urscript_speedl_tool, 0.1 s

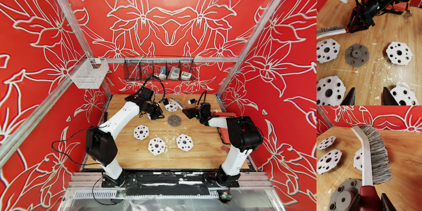R 220 697 528, -62 45 64, 78 28 56, 30. L 22 574 404, 67 73 15, 23 -1 -97, 36. Camera 791, -1 76 64, 100 1 0

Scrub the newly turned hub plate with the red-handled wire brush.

speedl(in_tool([0.034, 0.117, 0.081, -0.26, -0.02, -0.27]), a=5) # right
rq_move(255) # right
speedl(in_tool([0.070, -0.063, -0.007, -0.32, 0.21, -0.28]), a=5) # left
rq_move(155) # left
